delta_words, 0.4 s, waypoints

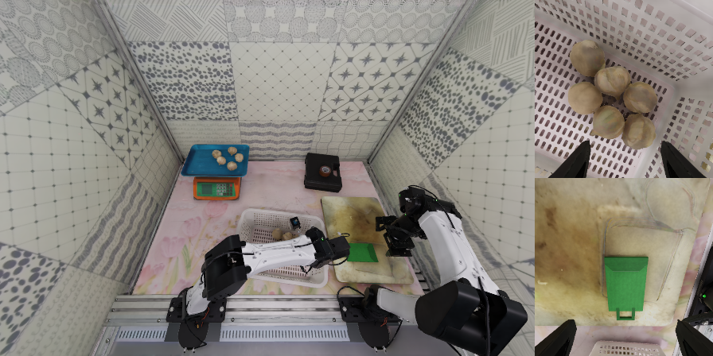R 431 654 236, 0 100 0, -1 0 -100, 90. L 125 704 232, -9 89 45, 95 -7 32, 66. Camera 799, 0 77 63, 100 0 0

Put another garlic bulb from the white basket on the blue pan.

R right 0 tipaway 0 open 1 L left 54 down 2 away 10 tipnear 8 cw 10 tipright 14 open 1
